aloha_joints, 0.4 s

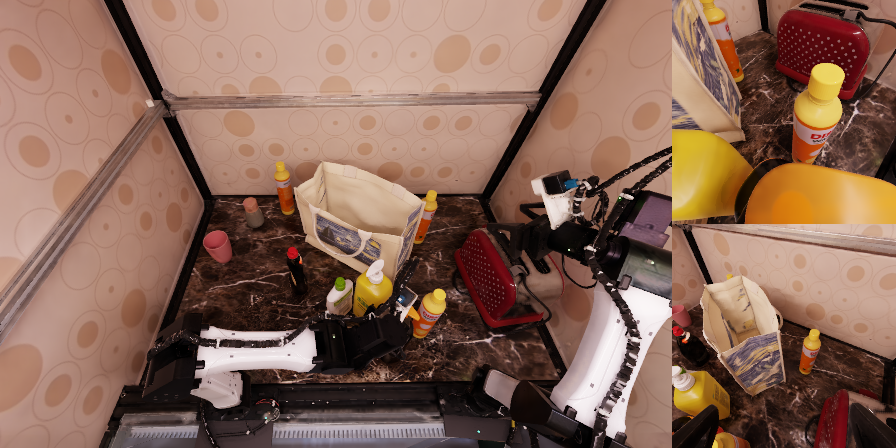R joints -24 66 102 -76 -51 -34, 254 -296 433, 80 45 -41, 49 -87 0, 95. L joints -83 83 59 -11 -30 -19, 146 -95 212, 60 -63 -49, -72 -69 0, 34. Camera -129 60 881, 64 -1 -77, -1 -100 0
[-1.444, 1.446, 1.032, -0.188, -0.530, -0.331, 0.36, -0.427, 1.156, 1.780, -1.324, -0.896, -0.593, 1.00]

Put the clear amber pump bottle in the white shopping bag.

[-1.441, 1.437, 1.045, -0.164, -0.536, -0.333, 0.00, -0.427, 1.156, 1.780, -1.324, -0.896, -0.593, 1.00]
